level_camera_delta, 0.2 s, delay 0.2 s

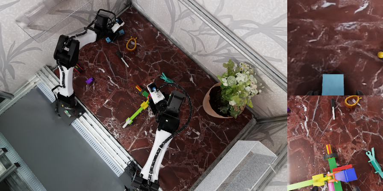R 49 898 195, -35 69 63, 86 -3 52, 36. L -161 1146 679, 59 71 38, 56 -1 -83, 44. Camera 1166, 0 98 21, 100 0 0

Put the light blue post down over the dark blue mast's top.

R500500500500500500501 L513501511502500499501
